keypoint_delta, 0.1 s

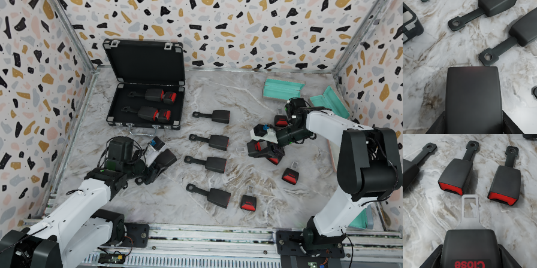R 193 750 380, -75 66 -6, -7 2 100, 51. L -139 759 328, 55 69 47, 68 -5 -73, 48. Camera 823, 0 86 51, 100 0 0

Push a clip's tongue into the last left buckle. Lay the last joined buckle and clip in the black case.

R473491504501499521499497440 L526489504490490518555484460
